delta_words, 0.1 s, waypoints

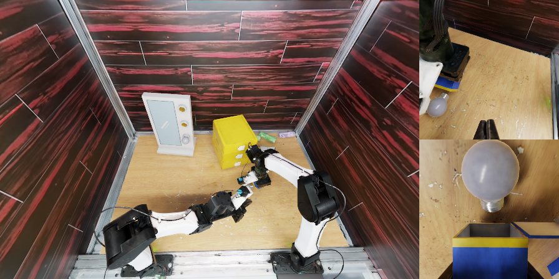R 270 814 424, 20 98 8, -20 -4 98, 49. L 170 714 276, 87 33 37, 42 -10 -90, 0. Camera 882, 1 75 66, 100 -1 0

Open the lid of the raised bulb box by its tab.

R down 8 near 13 tipnear 3 cw 1 tipright 4 close 2 L left 5 down 28 away 3 tipaway 4 ccw 2 tipleft 4
